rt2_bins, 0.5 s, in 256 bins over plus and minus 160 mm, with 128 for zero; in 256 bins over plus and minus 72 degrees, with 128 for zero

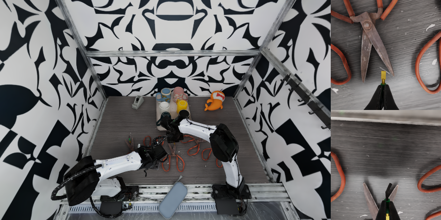R 298 -2 50, 13 -1 -99, 12 -99 2, 6. L 155 132 50, 28 -7 -96, -23 -97 0, 6. Camera -126 69 901, 63 -2 -78, -1 -100 1

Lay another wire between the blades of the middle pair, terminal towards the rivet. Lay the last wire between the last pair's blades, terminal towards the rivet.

0 129 128 128 128 128 128 255 129 127 128 128 128 129 255
